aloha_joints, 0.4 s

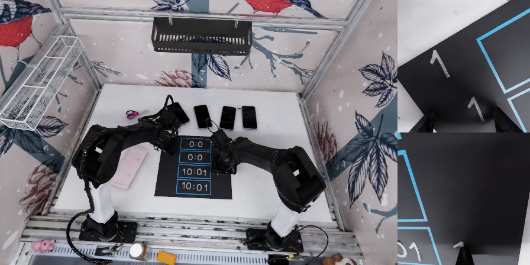R joints 36 102 58 -38 -4 42, 258 -103 16, 6 14 -99, -11 -98 -15, 0. L joints -25 111 69 -31 1 2, 364 125 16, 24 -12 -96, -46 -89 0, 64. Camera -113 -13 872, 55 1 -83, 5 -100 2
[-0.439, 1.936, 1.210, -0.547, 0.017, 0.032, 0.68, 0.622, 1.777, 1.019, -0.666, -0.062, 0.739, 0.00]

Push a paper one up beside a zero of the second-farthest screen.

[-0.439, 1.975, 1.178, -0.555, 0.015, 0.032, 0.68, 0.628, 1.906, 1.175, -0.682, -0.067, 0.667, 0.00]
